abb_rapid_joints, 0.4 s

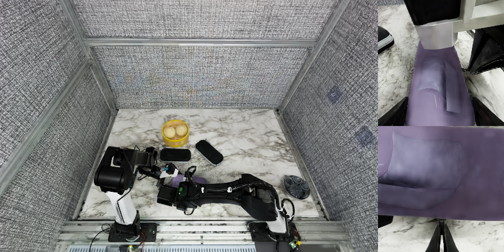R joints 78 120 87 -55 19 84, 136 73 26, 33 -5 -94, -11 -99 1, 4. L joints -8 107 45 -39 64 103, 214 122 37, -21 -88 -44, -97 24 -2, 82. Camera -121 68 877, 64 -1 -77, 0 -100 0
T_ROB_R: MoveAbsJ [77.7,120.5,87.1,-54.6,18.9,83.8], vmax, fine, tool0;
T_ROB_R: g_MoveTo 3.6;
T_ROB_L: MoveAbsJ [-8.1,107.3,45.5,-38.9,63.6,102.7], vmax, fine, tool0;
T_ROB_L: g_MoveTo 82.3;

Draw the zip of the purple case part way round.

T_ROB_R: MoveAbsJ [77.6,120.4,86.5,-53.7,19.7,84.3], vmax, fine, tool0;
T_ROB_R: g_MoveTo 0.0;
T_ROB_L: MoveAbsJ [-8.2,107.4,45.6,-38.8,62.9,101.2], vmax, fine, tool0;
T_ROB_L: g_MoveTo 60.9;
